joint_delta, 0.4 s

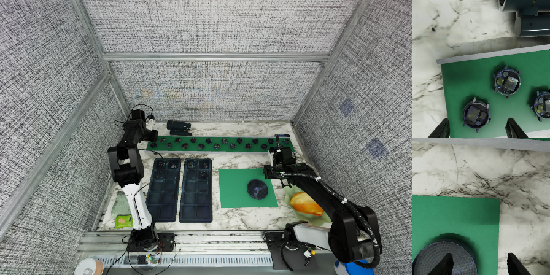R joints 9 71 45 -35 3 6, 296 -265 102, 49 2 -87, 5 -100 1, 52. L joints 12 125 106 -45 9 18, 524 383 97, 45 -6 -89, -15 -99 0, 52. Camera -131 69 885, 64 -1 -77, -1 -100 1

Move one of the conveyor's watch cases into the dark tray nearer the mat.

R406452477520468444501 L504527506478494509499
